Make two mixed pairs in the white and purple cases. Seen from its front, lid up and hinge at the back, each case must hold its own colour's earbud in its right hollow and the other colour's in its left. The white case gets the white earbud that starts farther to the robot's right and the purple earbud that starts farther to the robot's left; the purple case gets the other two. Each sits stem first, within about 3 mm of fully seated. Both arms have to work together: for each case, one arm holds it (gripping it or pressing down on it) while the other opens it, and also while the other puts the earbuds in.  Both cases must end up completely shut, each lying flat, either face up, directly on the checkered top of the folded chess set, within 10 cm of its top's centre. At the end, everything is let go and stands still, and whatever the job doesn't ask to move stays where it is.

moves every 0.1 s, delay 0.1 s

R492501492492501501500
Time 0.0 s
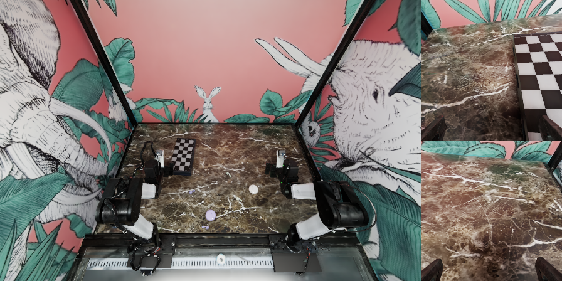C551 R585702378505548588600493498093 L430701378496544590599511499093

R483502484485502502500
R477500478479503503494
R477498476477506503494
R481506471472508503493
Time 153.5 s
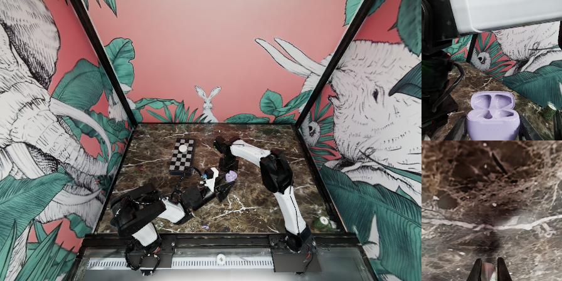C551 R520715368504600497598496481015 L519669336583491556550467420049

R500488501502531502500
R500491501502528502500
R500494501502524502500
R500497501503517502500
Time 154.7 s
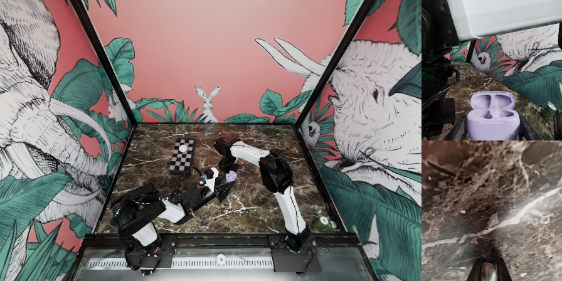C551 R520718368503600497583496444015 L519669336583491556550467420049

R500499501502502501500
R500499501502502501518
R500499501502503501518
R500499501501502501512
hold
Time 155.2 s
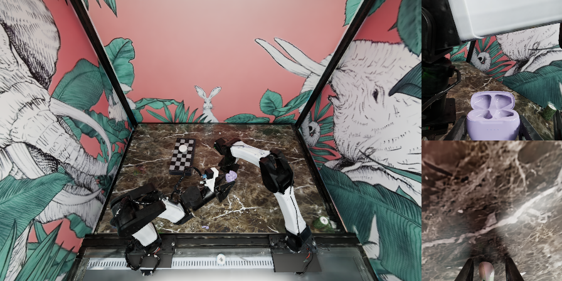C551 R520718368503600497582496443031 L519669336583491556550467420049

hold
R499499502
R499491502 L507503505502496504490
R500485502 L512504509503492507490
R499480502 L516506512504490509490
R499480502 L513511511503491509490
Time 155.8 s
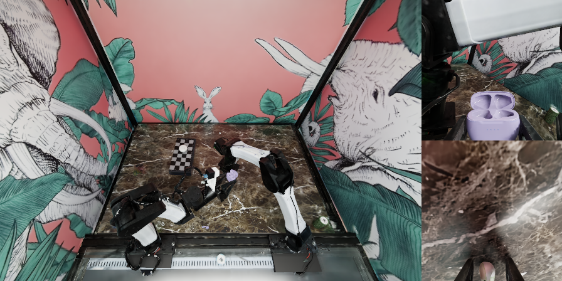C551 R520718368503600497582496443032 L520667337581489558552468421049

R500477503 L510518512502491511490
R501476504 L508519511501491511490
R502475505 L510515510502492511490
R502474505501501502500 L510514509502493510490
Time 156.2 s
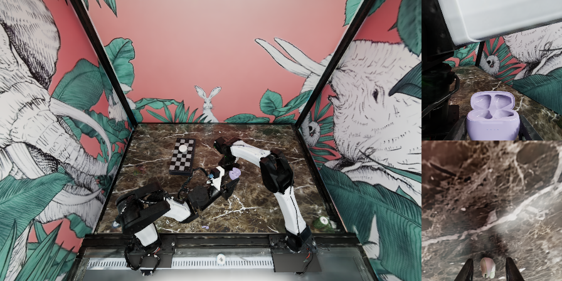C551 R520716368503600497582496443032 L523668340577491563560473424049

R503475504 L510515509502493510490
R503475504 L510517508502493511490
R502475503500500502500 L509516507501494510490
R501477503 L506514505501495509490
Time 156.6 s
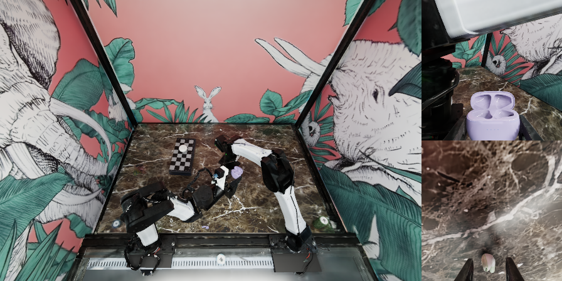C551 R521714369503600497581496442032 L525669341574493567564478427049

R501480502 L504513504500497507490
R501483500 L504513503499498506490
R501484500 L504513502499499506490
R500484501 L505513502499499506490
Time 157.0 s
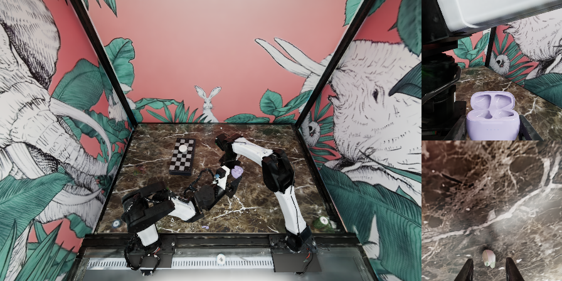C551 R521712370502600496581496441032 L526669342572494569567480429049

R500484501 L505512501499499505490
R500485502 L504510501499500504490
R500487502 L502507500500500503490
R500491501 L500502500
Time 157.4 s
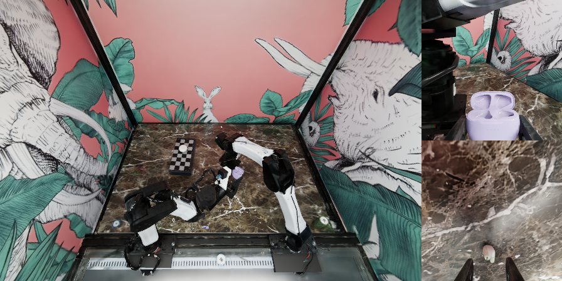C551 R521710370502600496581497442032 L527672343571497570569482429049

R500496500 L500500500
hold
hold
R500502500
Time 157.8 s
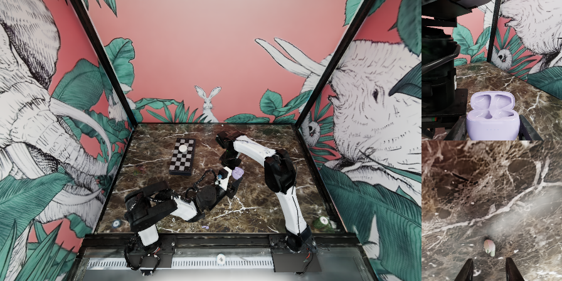C551 R521708370501600497581498442032 L527672343571498570569484429049

R500502500
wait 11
R498505498494500504500
R497509496489501508500
R496512494484501512500
R495517491480500513500
R495519488480499511500
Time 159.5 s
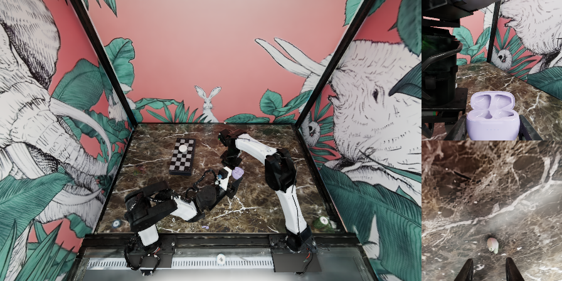C551 R520708371492599490580500441032 L527672343571498570569483429049

R493518487481499510500
R495516488486499507500
R496514490490499505500
R498511492493499503500
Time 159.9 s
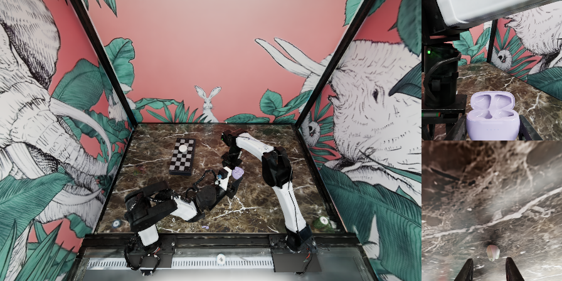C551 R519713370483596477580499440032 L527672343571497570569483429049

R500513494495499501500
R501516495495499500500
R502517496496500499500
R502518496496500499500
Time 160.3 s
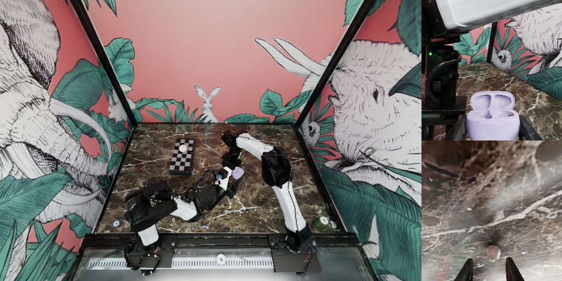C551 R519714369482595474581500441032 L527672343571497570569483429049

R501518496497500500500
R502517496496500499500
R502516495496500499500
R502514495496500499500
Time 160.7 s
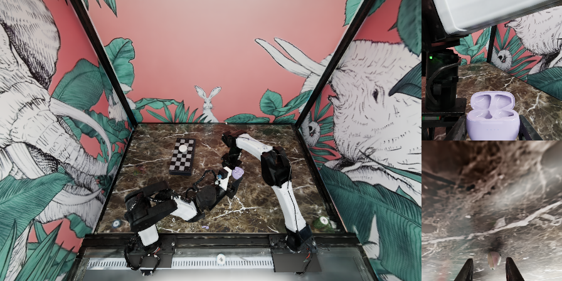C551 R519715369481595474581500441032 L527672343571497570569483429049

R501512496497500499500
R501511496497500500500
R501511495497500499500
R502511495497500499500
R502508496
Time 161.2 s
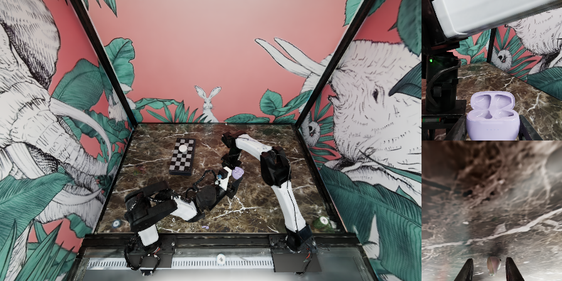C551 R519717369482595473581499441032 L527672343571497570569483429049

R501504497
R501504498
R501504498
R501504498
R501503498
R501503498
R500502496
R499501494
R499500495
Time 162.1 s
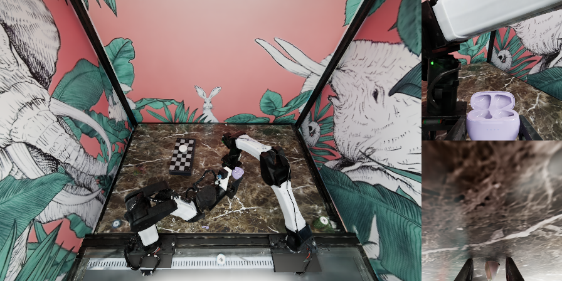C551 R519718369481594472580499441032 L527672343571497570569483429049

R500500496
R500500496500500499478
R500500496500500499478
R501500497500500498488
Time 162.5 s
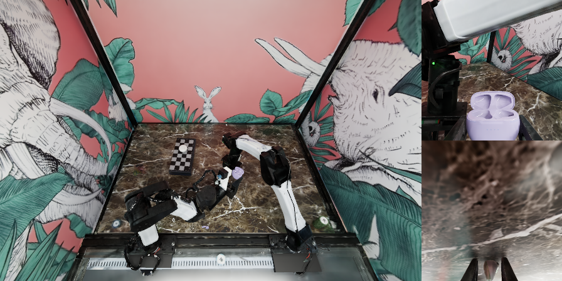C551 R519718368480594471580499440018 L527672343571497570569483429049

hold
hold
hold
R500491499501499498506 L507505495502495504490
R500483499 L513510490503491508490
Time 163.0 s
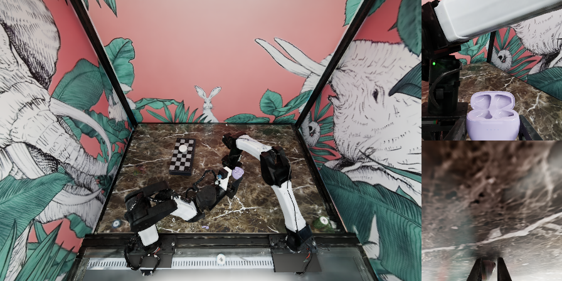C551 R519718368480593471580499440014 L527672343571497570569483429049

R503474499501500497500 L518513488505487511490
R505465500502501497500 L516514491506483514490
R514458504508505493500 L512516498507480515490
R525453506512509488500 L510518501507479517490
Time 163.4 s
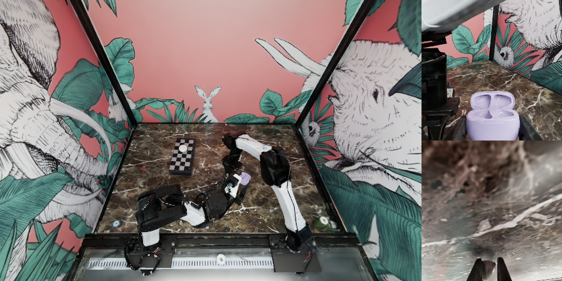C551 R521716367483594469580495441014 L535675337566499575575492434049

R534447508516512485500 L509520504507479518490
R539443510519514483500 L509520505507479518490
R530454509516511487500 L503515506505484515490
R532459508515513485500 L503515508505485515490
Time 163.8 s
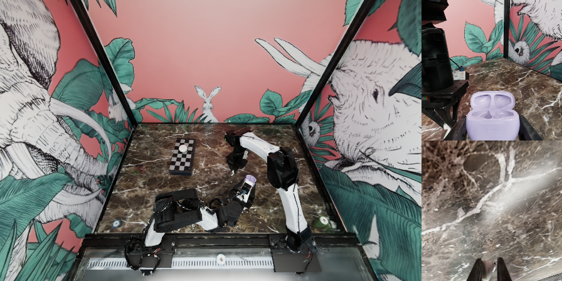C551 R528707367494598480575491434014 L541680336552501585585505448049

R537461508516514484500 L504516510505484516490
R531465507513512487500 L505514508504488513490
R534458508515512486500 L507517510504488515490
R537454510518513485500 L508518513504486516490
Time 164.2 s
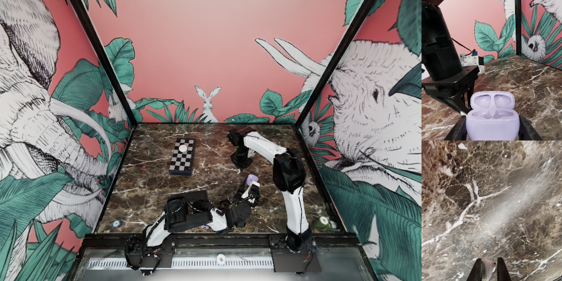C551 R536702367507599489567487427014 L544682339541501591590515459049

R532459508515511488500 L508514512504488514490
R537456507516513486500 L508517516504488516490
R540454508517514484500 L507518520504486517490
R534460505515512487500 L506514518503489514490
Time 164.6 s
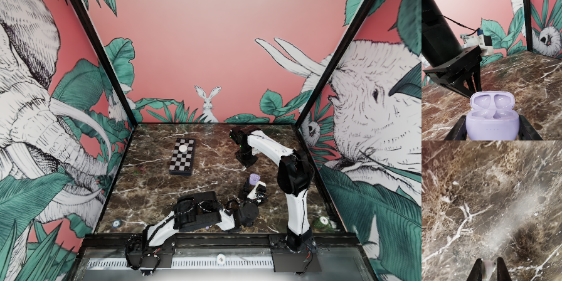C551 R544696369519598498559487420014 L549686342531500595592525470049

R538457505516512485500 L507516523503488516490
R541455505518513484500 L505517529504486517490
R535459505516511487500 L505514526503488514490
R539456504517512485500 L505518529503487516490
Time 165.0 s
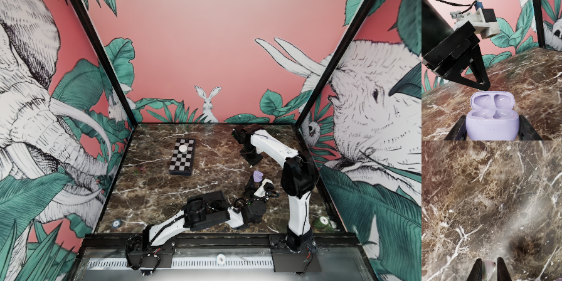C551 R552691370531595505551488415014 L553688347522498597592533479049

R542454504518514483500 L506517532504486517490
R535459503516511486500 L507512527503489514490
R529465501514510488500 L504513528503489514490
R522470499513508491500 L502511525502489514490
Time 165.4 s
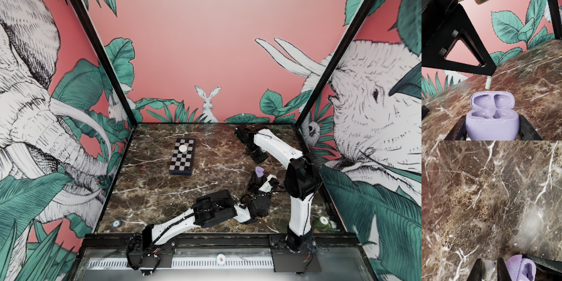C551 R561685371546588511540491409014 L557693357510496599589544493049

R519473498512507492500 L506509526503490512490
R515474498511506493500 L503510521502492511490
R509478498511504496500 L498509514500495510490
R504482497509503497500 L496506508500497507490
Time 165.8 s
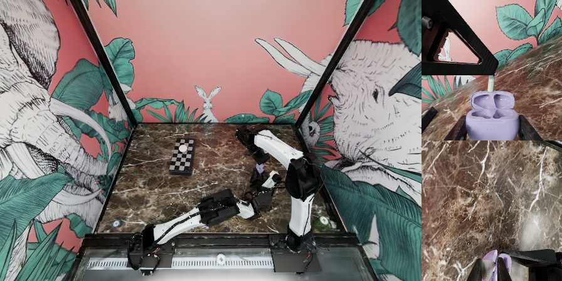C551 R565684371552584512535492407014 L560695363502493600586551502049

R502484497509503498500 L497503505499498505490
R498483500510502499500 L498503505500498504490
R498484501510502500500 L498503505499498504490
R499485502509501500500 L498503505499499503490
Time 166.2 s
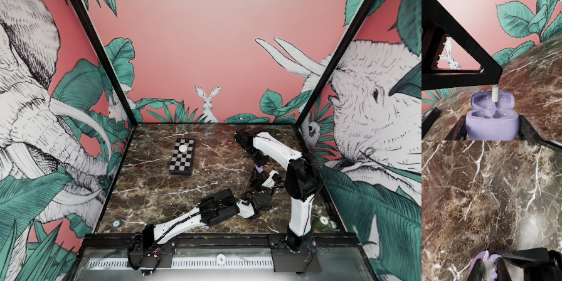C551 R565686368554583511533491406014 L559695363500493600585553503049

R498485502509501500500 L498505504499499503490
R498484503509501500500 L498505504499499503490
R499482503509501500500 L499504502
R501480504509501500500 L500504500
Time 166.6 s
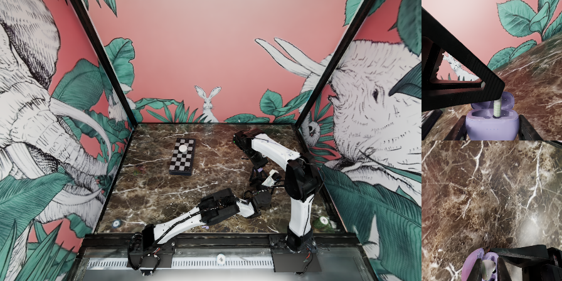C551 R564688368555583511533491406014 L559695364499493600584554504049

R502479504509501500500 L500503500
R502479504509501500500 L500502499
R502478505509501500500
R502480504508501500500
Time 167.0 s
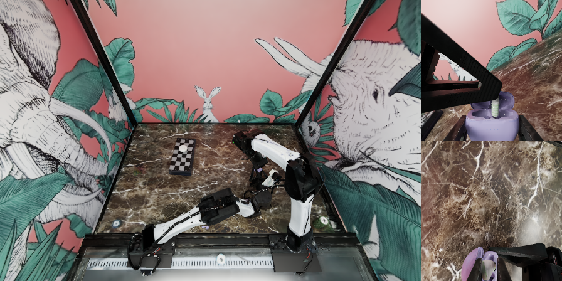C551 R563687368555583513533493406014 L559696365499494600583555504049

R502485503505501500500
R501492503
R500496502
hold
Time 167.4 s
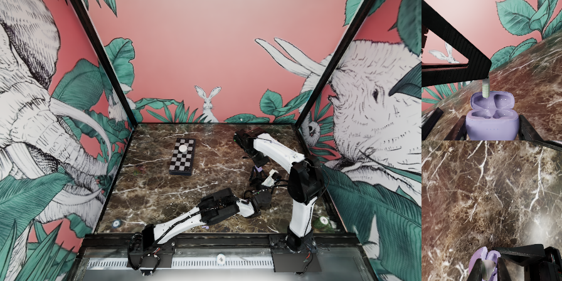C551 R564683369555582518532499405014 L559696365499494600583555504049

hold
hold
hold
R500502500
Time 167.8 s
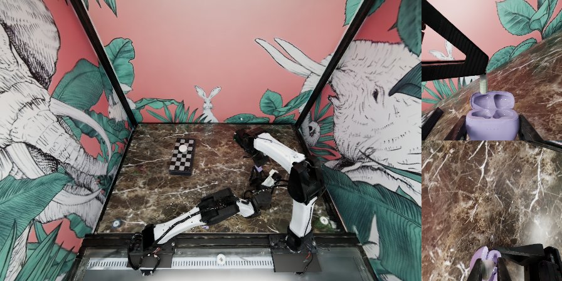C551 R564682369555582518532499405014 L559696365499494600583555504049

R500502500
R500503500
R500503500
R499503500
R499503500
R499503500
R500502500
R500502500
R499502500
R499502500
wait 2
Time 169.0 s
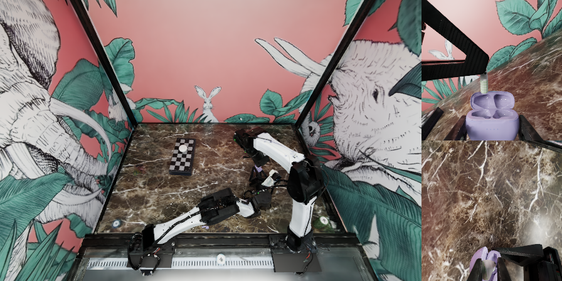C551 R564683369555582517532498405014 L559696365499494600583556504049

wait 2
R498501501499498500500
R497503501498496500500
R496505501498496499500
R494508501497495499500
R492509500498495499500
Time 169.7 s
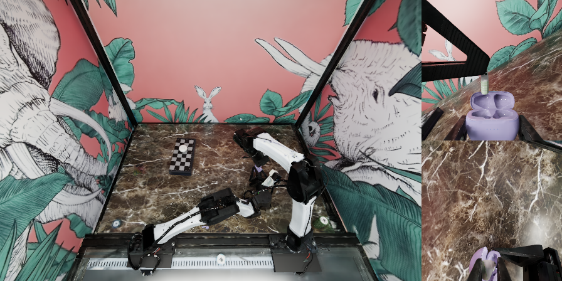C551 R564683369555582517534497406014 L559696365499494600583556504049

R492510500498495500500
R493509500499497500500
R495510498
R495510497
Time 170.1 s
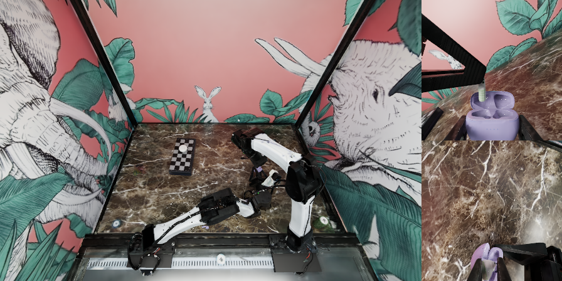C551 R562684369555582518536496407014 L559696365499494600583555504049

R496510497
R496510496
R497511496
R497511496
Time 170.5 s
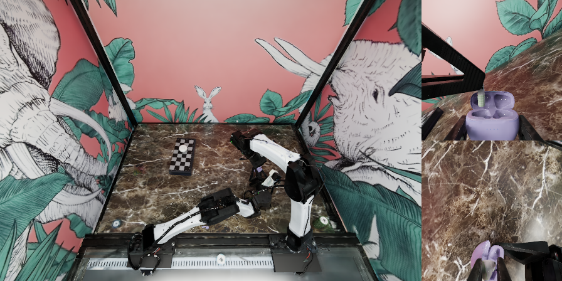C551 R561685369555582518537496407014 L559696365499494600583555504049

R497511496
R497510496499499500500
R497509497498498500500
R498508497496495499500
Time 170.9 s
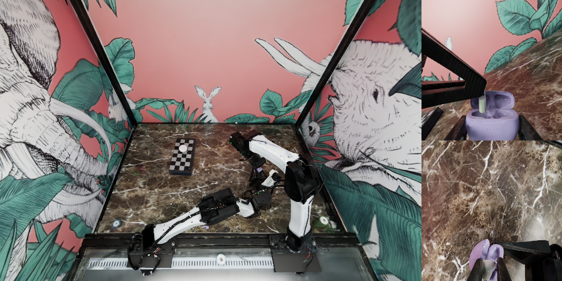C551 R560687368555581518538495408014 L559696365499494600583555504049

R499508497494492499500
R499508497492490498500
R499508497492488498500
R499507496492488498500
